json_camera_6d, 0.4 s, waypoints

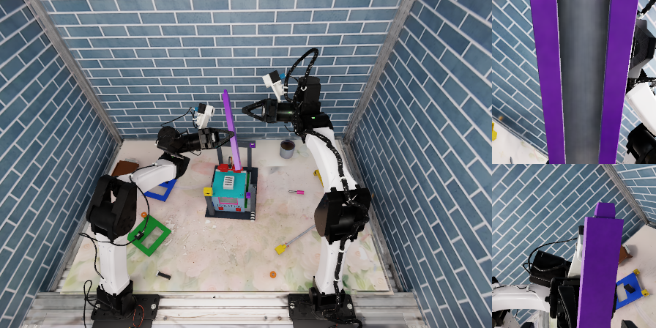R 8 -162 725, -98 -8 16, 17 -17 97, 55. L -49 -93 762, 97 -17 -16, -15 8 -98, 30. Camera 875, -2 -63 -78
{"right": {"position": [0.008, -0.162, 0.725], "rotation": [0.049, -0.983, -0.177, 0.173, -0.167, 0.971], "gripper": 0.055}, "left": {"position": [-0.049, -0.093, 0.762], "rotation": [-0.178, -0.982, -0.057, -0.152, 0.084, -0.985], "gripper": 0.030}}

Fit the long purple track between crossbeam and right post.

{"right": {"position": [0.008, -0.162, 0.725], "rotation": [0.049, -0.983, -0.178, 0.174, -0.167, 0.971], "gripper": 0.056}, "left": {"position": [-0.050, -0.103, 0.745], "rotation": [-0.208, -0.970, -0.126, -0.168, 0.163, -0.972], "gripper": 0.000}}
